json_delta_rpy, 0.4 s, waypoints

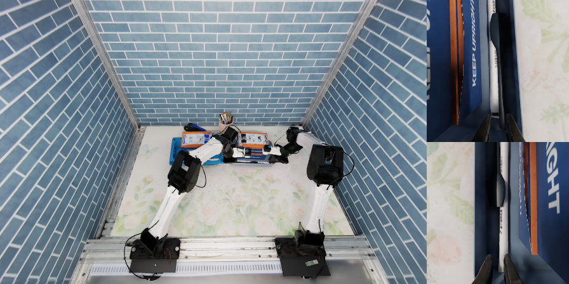R 428 -273 46, 6 50 -87, 100 -6 3, 13. L 438 -69 48, 17 -46 -87, -96 11 -25, 15. Camera -131 69 876, 64 -1 -76, -1 -100 1

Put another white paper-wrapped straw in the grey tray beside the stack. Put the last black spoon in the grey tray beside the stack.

{"right": {"position": {"x": -40.7, "y": -49.4, "z": 80.0}, "rotation": {"roll": -0.1, "pitch": -1.1, "yaw": 0.0}, "grip": 0.53}, "left": {"position": {"x": -9.7, "y": 20.1, "z": 50.0}, "rotation": {"roll": -0.2, "pitch": 0.2, "yaw": 0.6}, "grip": 0.37}}
